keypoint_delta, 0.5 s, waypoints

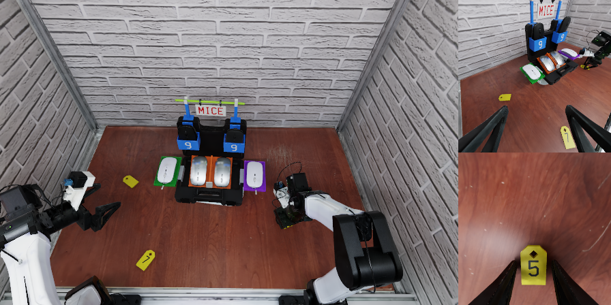R 215 867 403, -10 97 24, 93 1 36, 52. L -335 636 358, 57 40 72, 78 0 -62, 91. Camera 881, 1 77 63, 100 -2 0

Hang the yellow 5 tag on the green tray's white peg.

R500501500521500507480500490 L500500500504500497497500503
